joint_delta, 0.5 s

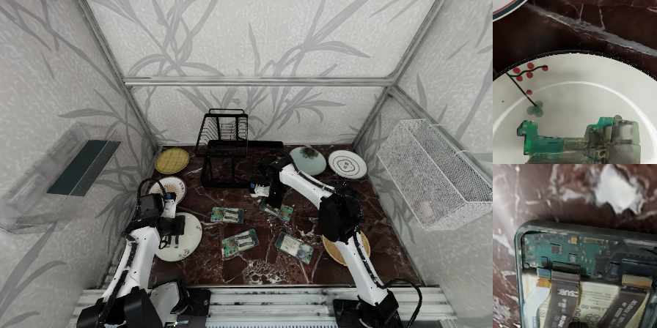R joints 37 144 127 -78 -4 -36, 363 -18 21, -12 0 -99, 95 -30 -11, 0. L joints 22 63 34 -37 7 15, 235 373 73, 42 4 -91, 8 -100 0, 60. Camera -42 80 795, 64 4 -77, 6 -100 0

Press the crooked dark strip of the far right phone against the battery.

R514457442521471561500 L500500500501500500494
